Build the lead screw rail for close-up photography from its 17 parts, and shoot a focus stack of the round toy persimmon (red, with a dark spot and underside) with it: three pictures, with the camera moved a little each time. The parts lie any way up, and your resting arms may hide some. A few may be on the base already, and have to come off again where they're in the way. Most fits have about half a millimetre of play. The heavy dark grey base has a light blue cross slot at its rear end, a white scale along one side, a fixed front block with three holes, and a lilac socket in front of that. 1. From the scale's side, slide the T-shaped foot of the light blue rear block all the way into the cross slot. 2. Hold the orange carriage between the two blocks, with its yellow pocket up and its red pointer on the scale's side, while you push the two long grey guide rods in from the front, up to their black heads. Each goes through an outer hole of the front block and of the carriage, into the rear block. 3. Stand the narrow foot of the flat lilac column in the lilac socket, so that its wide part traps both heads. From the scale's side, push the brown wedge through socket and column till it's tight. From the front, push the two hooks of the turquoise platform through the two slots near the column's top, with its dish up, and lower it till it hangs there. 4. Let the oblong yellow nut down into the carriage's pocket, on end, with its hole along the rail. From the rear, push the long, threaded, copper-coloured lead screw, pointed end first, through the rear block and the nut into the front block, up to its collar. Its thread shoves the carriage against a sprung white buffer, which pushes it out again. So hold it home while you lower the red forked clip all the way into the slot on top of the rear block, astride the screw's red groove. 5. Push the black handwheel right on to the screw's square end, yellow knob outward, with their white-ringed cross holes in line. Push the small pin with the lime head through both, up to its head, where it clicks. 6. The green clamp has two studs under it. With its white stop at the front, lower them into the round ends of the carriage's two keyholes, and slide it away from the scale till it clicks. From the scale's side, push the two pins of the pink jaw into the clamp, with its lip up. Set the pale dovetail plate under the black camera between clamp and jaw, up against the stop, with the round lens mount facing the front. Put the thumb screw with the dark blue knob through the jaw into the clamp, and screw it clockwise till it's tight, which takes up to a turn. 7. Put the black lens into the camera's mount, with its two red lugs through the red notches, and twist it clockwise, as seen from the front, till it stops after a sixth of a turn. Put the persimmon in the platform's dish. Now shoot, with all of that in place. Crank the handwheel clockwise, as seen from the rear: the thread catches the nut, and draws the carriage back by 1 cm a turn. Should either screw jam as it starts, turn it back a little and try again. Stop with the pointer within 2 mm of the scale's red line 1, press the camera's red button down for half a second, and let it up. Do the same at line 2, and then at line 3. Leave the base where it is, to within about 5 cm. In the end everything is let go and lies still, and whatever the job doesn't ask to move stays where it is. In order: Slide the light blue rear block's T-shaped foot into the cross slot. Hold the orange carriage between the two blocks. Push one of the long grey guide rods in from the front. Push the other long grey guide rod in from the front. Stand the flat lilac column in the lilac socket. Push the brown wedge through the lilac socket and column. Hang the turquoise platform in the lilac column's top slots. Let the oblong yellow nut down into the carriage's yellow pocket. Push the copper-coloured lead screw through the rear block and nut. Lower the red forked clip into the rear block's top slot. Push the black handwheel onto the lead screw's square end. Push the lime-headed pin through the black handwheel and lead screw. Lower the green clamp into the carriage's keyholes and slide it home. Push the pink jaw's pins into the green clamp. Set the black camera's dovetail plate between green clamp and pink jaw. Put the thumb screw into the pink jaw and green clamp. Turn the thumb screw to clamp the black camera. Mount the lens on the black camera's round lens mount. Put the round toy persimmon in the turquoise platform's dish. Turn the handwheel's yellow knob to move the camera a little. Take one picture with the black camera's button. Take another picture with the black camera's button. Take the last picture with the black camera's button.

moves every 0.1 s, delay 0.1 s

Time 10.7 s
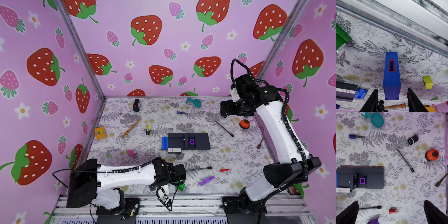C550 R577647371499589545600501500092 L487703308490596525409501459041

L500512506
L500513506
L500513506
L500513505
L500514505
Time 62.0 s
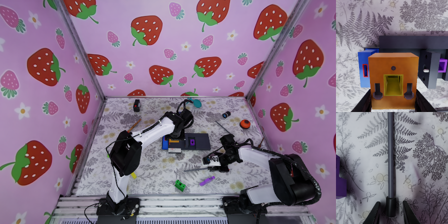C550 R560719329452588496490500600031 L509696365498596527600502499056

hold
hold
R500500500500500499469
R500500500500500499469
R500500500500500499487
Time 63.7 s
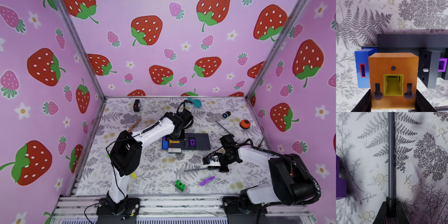C550 R560719329452588496490500600013 L510697365499597525600501499056

L497513501498501500490
L497514502
L498514502
L498514502
L499515501
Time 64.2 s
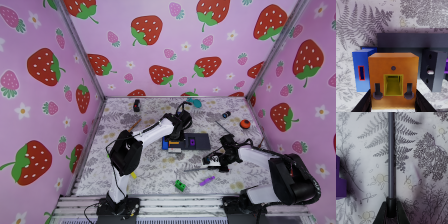C550 R560719329452588496490500600013 L509700365500597524600500499056

L499516501
L499514501
L499513502
L499515502
L499514502
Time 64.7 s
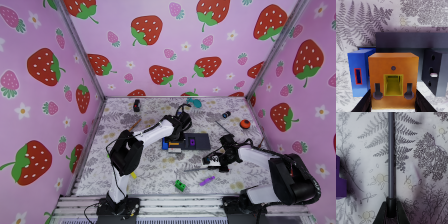C550 R560719329452588495490500600013 L509703365501597525600500499056

L499515501
L499517501
L498517501
L499514500
L500510500499500502490
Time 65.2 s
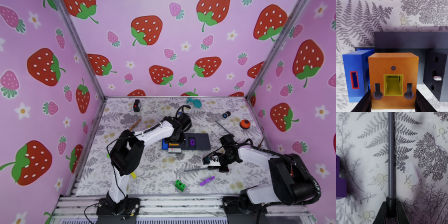C550 R560719329452588495490500600013 L509705365501597525600500499056

L500508500
L500508500
L499508501
L499508501
L499508501
L499507500
L500503501
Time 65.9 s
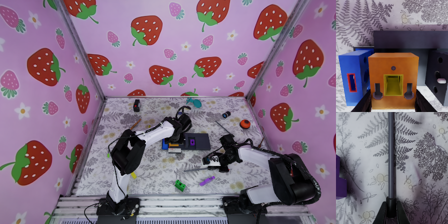C550 R560719329452588495490500600013 L509707365499597523600501499056

hold
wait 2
R500488502
R500475504502500499490
R501467514508501503490
R500463522514502509490
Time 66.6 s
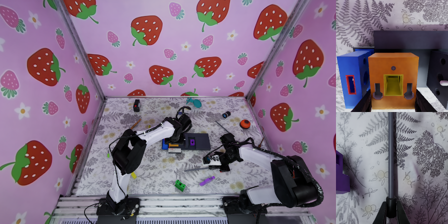C550 R561714330455589498491498600014 L509707365499597524600501499056

R503475524517503512490
R504485525519502513490
R502490527522501514490
R501491530525500513490
R502487536528499513490
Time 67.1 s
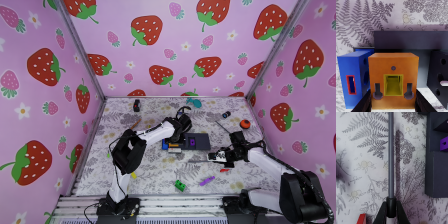C550 R568710338451584521499476597013 L509707365499597524600502499056

R503484540531498512490
R504482539533498510490
R505481537534498508490
R506479536535497506490
R508477537535497504490
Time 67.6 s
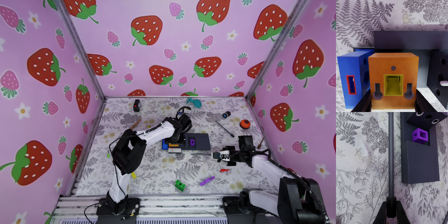C550 R574710347449573546504449586013 L509707365499597524600501499056

R507479535535497502490
R507480533535497501490
R502484531535497499490
R499485530534498498490
R496481526529497499490
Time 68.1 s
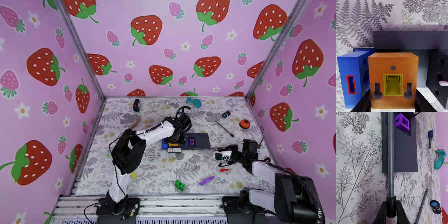C550 R577713354453560565503428569013 L509707365499597524600501499056

R494478524525498499490
R491477522521498500490
R489483516517498501490
R490488511513498502490
R491488510513499502490
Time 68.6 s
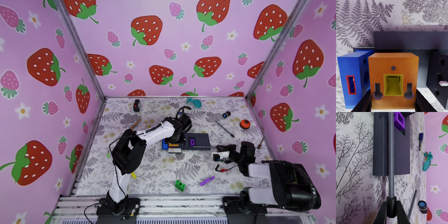C550 R576713358454553571501420560013 L509707365499597524600501499056

R490488510513499502490
R491487509512499502490
R494487507510498502490
R496486506508498502490
R496487505508498502490
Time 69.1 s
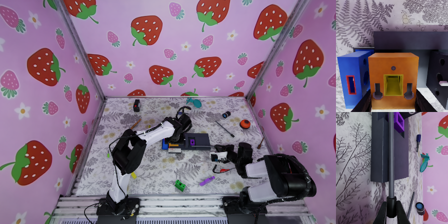C550 R574713359454550574501417556013 L509707365499597524600501499056

R496487505507498502490
R496487505507498502490
R496488504507498502490
R496489503506498502490
R496491502505498502490
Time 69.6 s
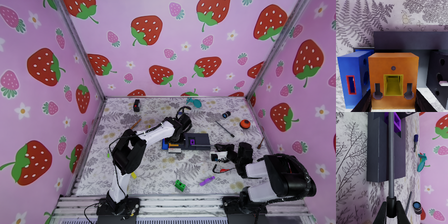C550 R574711360454547575501415553013 L509707365499597524600501499056

R496494501503498502490
R497497501
R498499500
hold
hold
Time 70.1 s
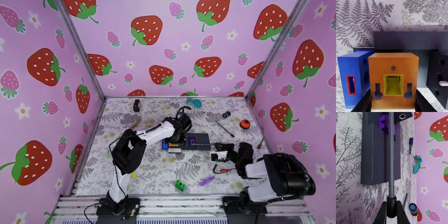C550 R573710360452544576502414551013 L509707365499597524600501499056

hold
R497501500
R495501501
R493501501
R495501503
R496501504500503499490
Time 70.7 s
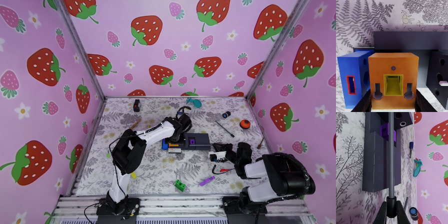C550 R570710359449543574501414551013 L509707365499597524600501499056

R497500505501504498490
R500500505501504498490
R501500504501503499490
R501500502
R502500502
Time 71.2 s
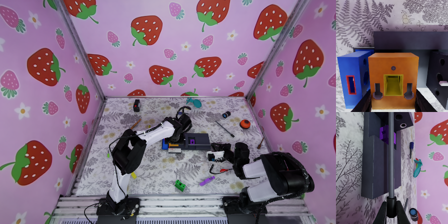C550 R568710360451544575501414551013 L509707365499597524600501499056

R502500502
R502500502
R502500502
R502501501
R502501501
hold
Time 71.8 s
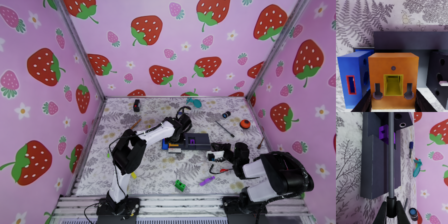C550 R569710360451544576501414551013 L509707365499597524600501499056

hold
hold
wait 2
R499500499
R498500499
R497500499
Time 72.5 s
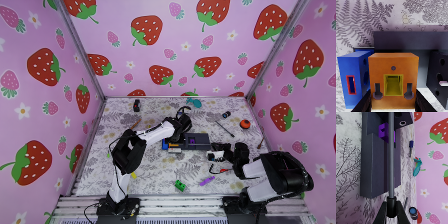C550 R569710360452544576501414551013 L509707365499597524600501499056

R497500500
R497499500
R497499500
hold
hold
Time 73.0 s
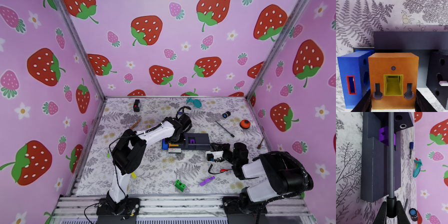C550 R567710360452544576502414550013 L509707365499597524600501499056

hold
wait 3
R497500500
R494501500
R493501500
R493500501
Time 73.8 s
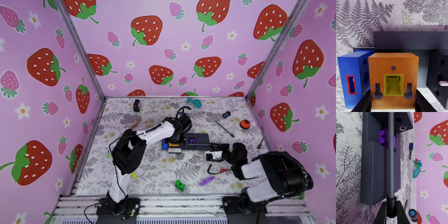C550 R566710360452543576501413550013 L509707365499597524600501499056

R493500502
R493499503
R495499503
R494498504501499500490
R492497505
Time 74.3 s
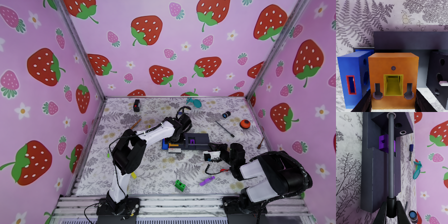C550 R564710360452544576502414550014 L509707365499597524600501499056

R490496507
R492496507501499501490
R492496506
R492496506
R491496506
